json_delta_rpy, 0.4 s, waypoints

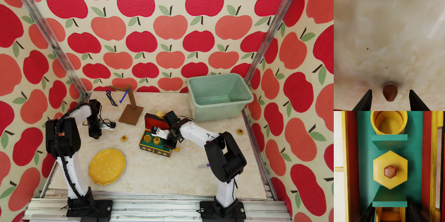R 314 -45 62, 9 37 -93, 96 -28 -2, 48. L 390 383 24, -7 20 -98, -95 -31 1, 51. Camera -87 -64 885, 61 2 -79, 1 -100 -1

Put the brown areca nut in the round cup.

{"right": {"position": {"x": -10.5, "y": -12.4, "z": 29.7}, "rotation": {"roll": -0.2, "pitch": 1.2, "yaw": 0.5}}, "left": {"position": {"x": -0.2, "y": 2.4, "z": -6.6}, "rotation": {"roll": 0.1, "pitch": -0.2, "yaw": -0.5}, "grip": 0.56}}
